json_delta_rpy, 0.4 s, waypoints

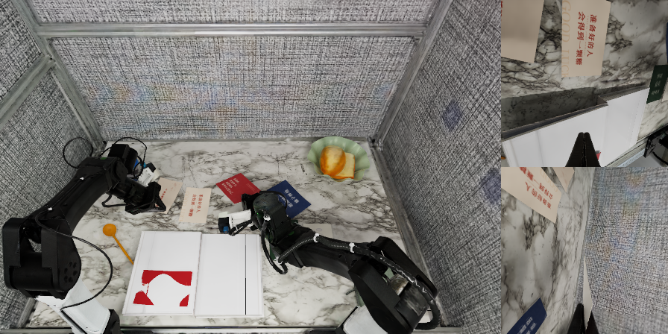R 358 -36 166, 82 44 -36, 34 14 93, 1. L 340 214 136, 11 -46 -88, 3 -88 47, 0. Camera -124 -53 888, 64 0 -77, 0 -100 0

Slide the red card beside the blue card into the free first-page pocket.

{"right": {"position": {"x": -57.9, "y": 16.4, "z": 1.4}, "rotation": {"roll": 2.4, "pitch": -4.0, "yaw": 32.1}, "grip": 0.00}, "left": {"position": {"x": -91.1, "y": 90.7, "z": -33.9}, "rotation": {"roll": 17.3, "pitch": 6.7, "yaw": -1.8}}}
